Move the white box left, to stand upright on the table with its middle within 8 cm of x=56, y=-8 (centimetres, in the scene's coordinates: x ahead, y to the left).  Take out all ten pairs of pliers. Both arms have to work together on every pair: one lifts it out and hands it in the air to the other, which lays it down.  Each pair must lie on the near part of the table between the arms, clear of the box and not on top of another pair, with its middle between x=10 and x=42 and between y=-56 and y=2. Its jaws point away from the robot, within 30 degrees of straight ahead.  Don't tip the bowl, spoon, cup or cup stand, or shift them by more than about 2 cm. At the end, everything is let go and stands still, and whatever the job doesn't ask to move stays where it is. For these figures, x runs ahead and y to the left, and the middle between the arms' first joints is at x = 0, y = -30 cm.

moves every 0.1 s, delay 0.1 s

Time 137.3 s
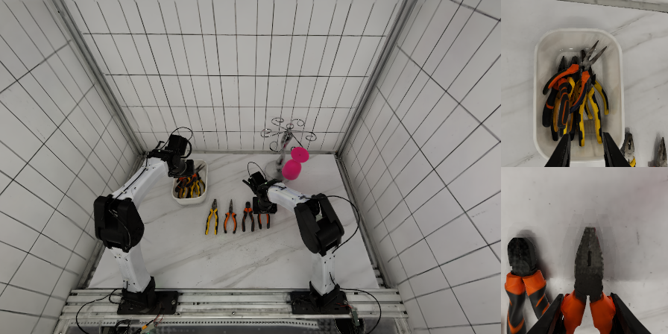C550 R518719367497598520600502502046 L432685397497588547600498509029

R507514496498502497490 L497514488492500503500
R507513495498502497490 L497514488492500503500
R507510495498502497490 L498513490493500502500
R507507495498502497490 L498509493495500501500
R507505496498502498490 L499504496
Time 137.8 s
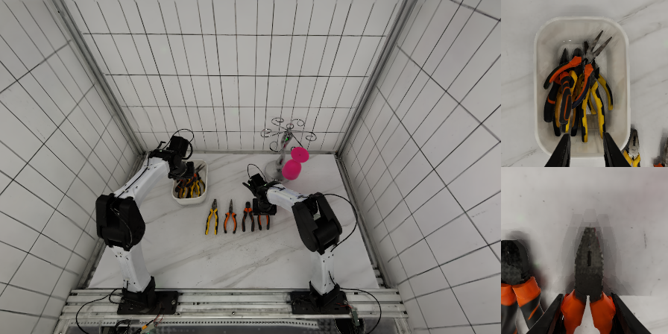C550 R518722367498598520600502503046 L431689395496591541600501509029

R507504495498502498490 L500500498
R507504495498502497490
R508504494498502497490
R507504495498502497490
R506503495498501498490
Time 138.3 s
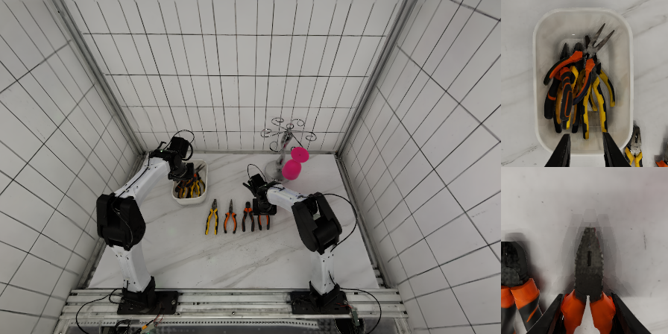C550 R519722367499598520600501502046 L431689394495592540600501509029

R504502496
R503501497
R502500497
hold
hold
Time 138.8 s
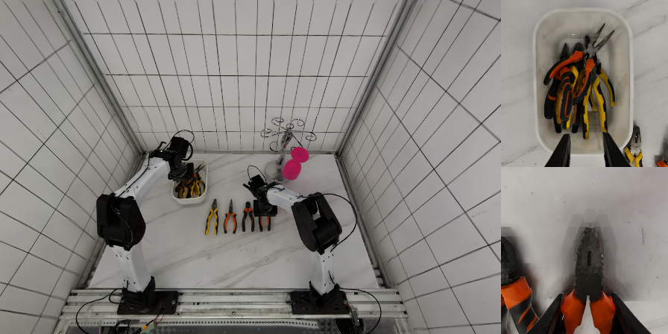C550 R520723366500598519600500502046 L431689394495592540600501509029

hold
hold
hold
R500499501500500500518 L500504505499502498500
R500499501500500500518 L499508509496505497500
R500499501500500500516 L498517516492510495500
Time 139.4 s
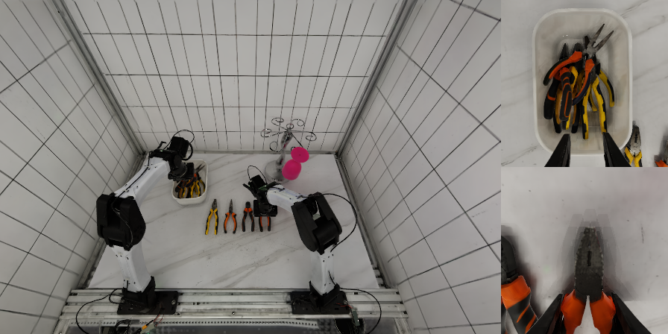C550 R520723366500598518600499502063 L432688395497591540600500507029

L496528519487514493500
R499490501502500501500 L493537517483516492500
R499481501504500502500 L495540513482517491500
R499467501507500504500 L501542507484516492500
R499456502510500505500 L505541501486513493500
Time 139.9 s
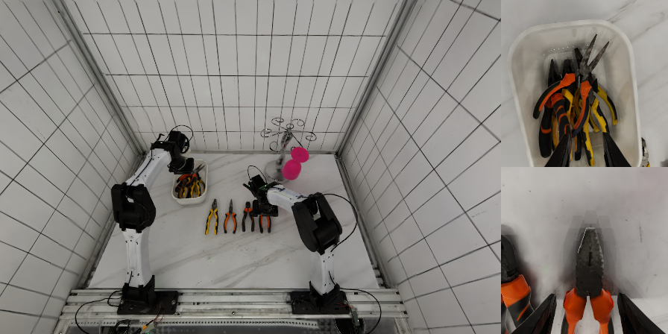C550 R520720366500598520600500502063 L430699407510595529599492492029

R500463501508500505500 L506532495489509495500
R501470499507500504500 L505525494492506497500
R502479496504500502500 L502518495495503498500
R502481495504500502500 L502516497497502498500
R501480497504500502500 L502518497497501498500
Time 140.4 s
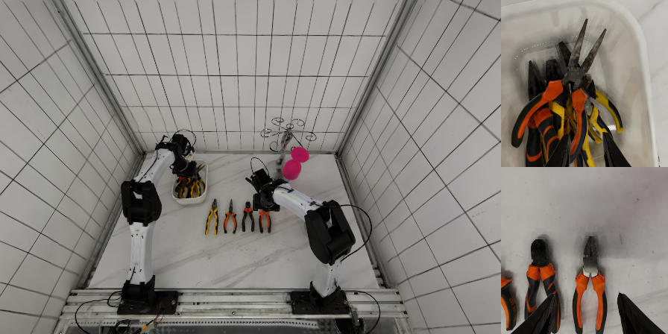C550 R519708367494595530600505502063 L431706408514597522598489485029

R501481498504500502500 L502520497497501498500
R501487498503500501500 L501520495496501499500
R500489498 L501520495496501499500
R499488499503500502500 L502520496496500499500
R499486499503500502500 L502523495495500499500
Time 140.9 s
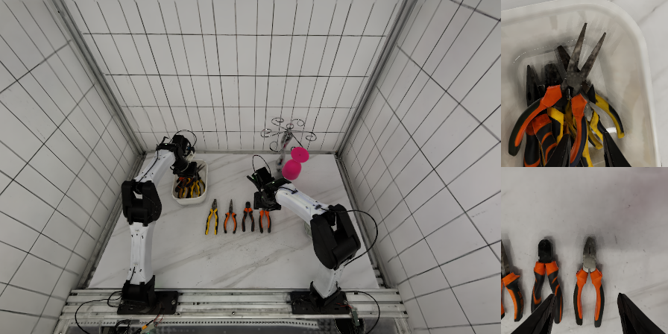C550 R520704367494594532600506502063 L432708409515596523598489485029

R498483500504500503500 L501524495495500499500
R498483500504500503500 L500525495495500499500
R498487500503499502500 L500522494495500499500
R498490500503499502500 L501519494495500499500
R498492500 L500517494495500499500
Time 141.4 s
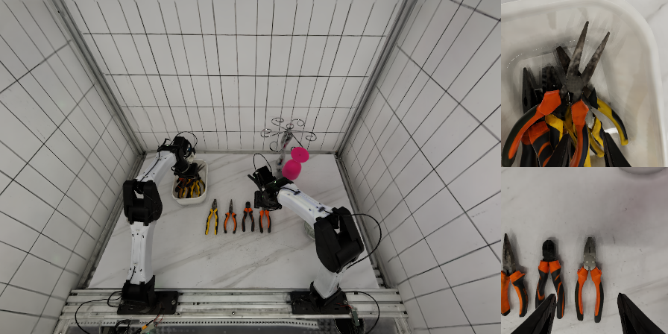C550 R520701367492594534600508501063 L432711409515596523598489485029

R498492500 L500516493495500499500
R498493500 L500515493495500499500
R498493500 L500514494496500499500
R498495500 L500513494496500499500
R498498500 L500510495497500499500
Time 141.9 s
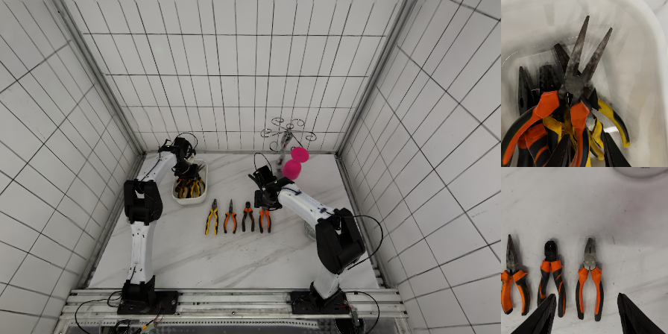C550 R520699367492593536600508502063 L432713409515597521598488485029

R498501500 L501505497
R498502500
R498501500
R498500501 L500498501
R498500501 L499498500
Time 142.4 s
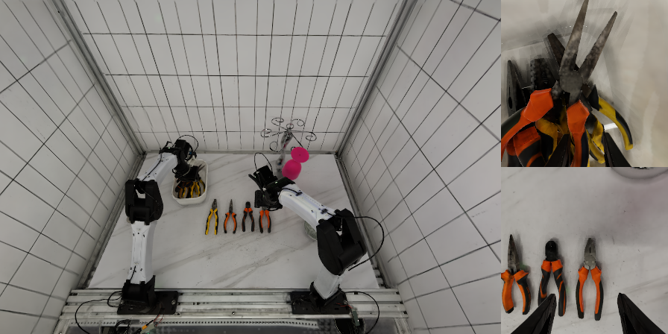C550 R520699366491593536600509502063 L432715407516597519598487485029

R498500501 L500498500
hold
L500498500
L499498500
L499498500
L500498500
L500498500500500500471
L500498500500500500471
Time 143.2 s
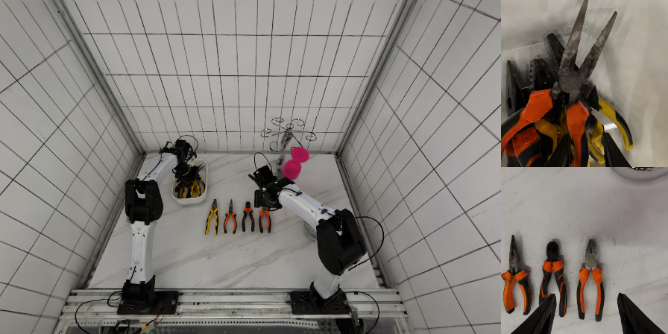C550 R520699367491593537600509502063 L432715407515597519598488485013

L500498500500500500488
L501498500500500500488
L501498500500500500488
L500498500
L500498500
L500498500
L500498500
L500498500
hold
L500498500
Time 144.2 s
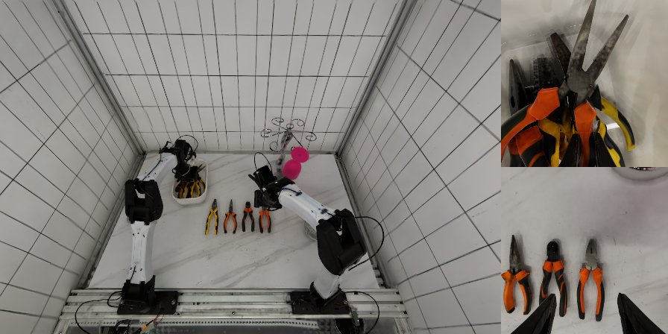C550 R520699367491593537600509502063 L432715407515597518598487485013

L499498501
L499498502
L499499502
L500499503
L500500503
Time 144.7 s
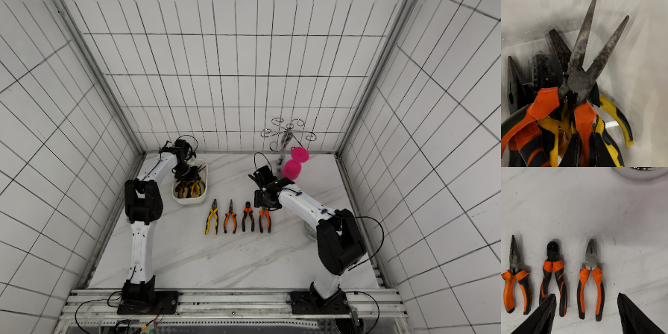C550 R520699367491593537600509502063 L432715407516597517598487485013

L499500503
R498495500502498502500 L503489501504497501490
R497489500505495504500 L507479498506494502490
R495479500509491507500 L505463499508496501490
R494470499513488510500 L502445501510498500490
R494465500514487511500 L496435505511501499490
